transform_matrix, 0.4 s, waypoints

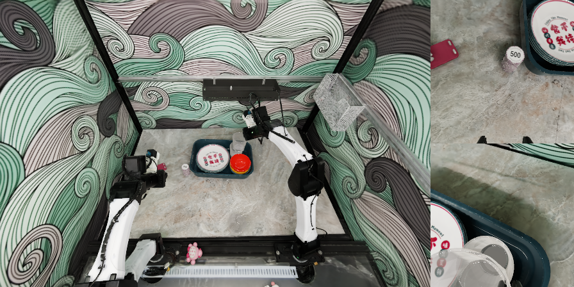R 528 -112 187, 54 30 -78, 39 -92 -8, 7. L 260 284 214, 64 -19 -74, -8 -98 18, 29. Camera -125 53 884, 65 0 -76, 0 -100 0
right matrix: 0.744 0.389 0.544 0.528 0.259 -0.917 0.303 -0.112 0.616 -0.084 -0.783 0.187; gripper: 0.007
left matrix: 0.763 -0.083 0.641 0.260 0.054 -0.980 -0.191 0.284 0.645 0.181 -0.743 0.214; gripper: 0.029

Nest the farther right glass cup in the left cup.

right matrix: 0.722 0.369 0.585 0.542 0.234 -0.926 0.295 -0.105 0.651 -0.076 -0.755 0.196; gripper: 0.000
left matrix: 0.763 -0.084 0.641 0.260 0.053 -0.980 -0.191 0.284 0.644 0.180 -0.743 0.214; gripper: 0.030
